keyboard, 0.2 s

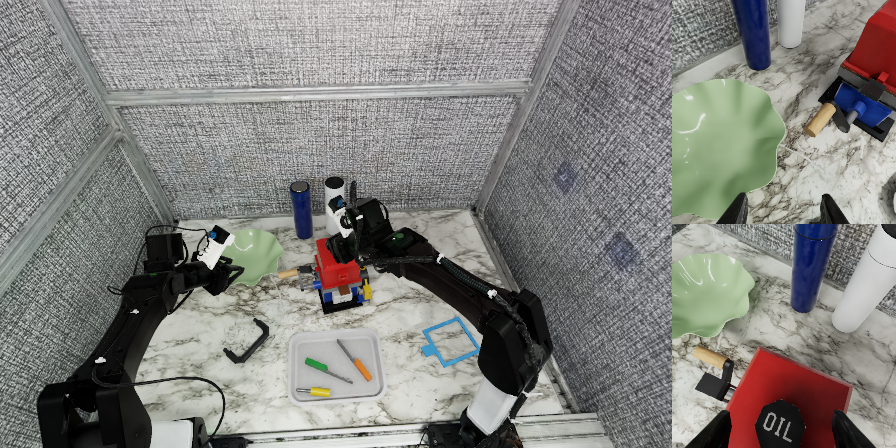R 3 639 540, -47 63 62, 80 0 60, 59. L -263 673 481, 50 59 64, 80 -2 -60, 42. Camera 885, 0 73 68, 100 1 0

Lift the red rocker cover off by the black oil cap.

R> a1 f4 w1 L> x1
